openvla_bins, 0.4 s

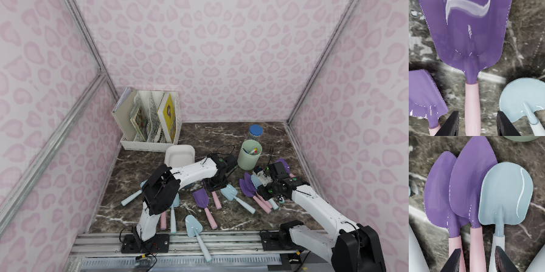R 288 274 854, -17 37 91, 87 -38 32, 33. L 56 264 861, 2 63 78, 95 -26 18, 40. Camera 894, 1 -64 -77

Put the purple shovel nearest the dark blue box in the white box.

127 127 128 128 128 128 90 128 128 128 128 128 129 117
